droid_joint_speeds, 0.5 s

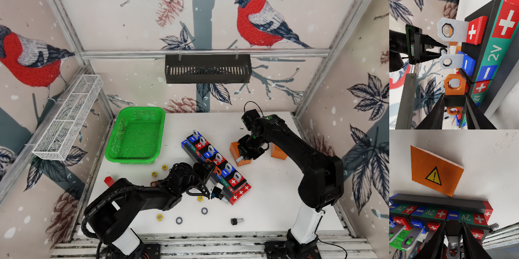R joints 21 106 95 -70 -7 73, 353 -156 140, 9 16 -98, -79 -58 -17, 26. L joints -43 91 31 46 9 90, 299 -10 136, 59 -76 -26, -20 17 -96, 31. Camera -111 72 887, 64 -1 -77, -2 -100 0

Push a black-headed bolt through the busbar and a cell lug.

[0.01, 0.01, 0.00, -0.01, 0.01, 0.01, 1.00, -0.02, 0.16, -0.01, 0.38, 0.02, 0.05, 1.00]
